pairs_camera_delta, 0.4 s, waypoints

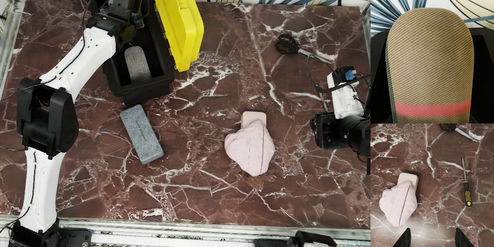R 292 -3 689, -6 -18 98, 99 -12 4, 51. L -181 -314 933, -21 -49 84, 97 -24 10, 57. Camera 891, -1 -34 -94

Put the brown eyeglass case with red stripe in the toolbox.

R: position x=+0 y=+0 z=+0 rotation rx=-0.1 ry=+0.0 rz=+0.0 grip=+1 | L: position x=+3 y=+10 z=+53 rotation rx=+2.5 ry=+1.0 rz=-0.4 grip=-11
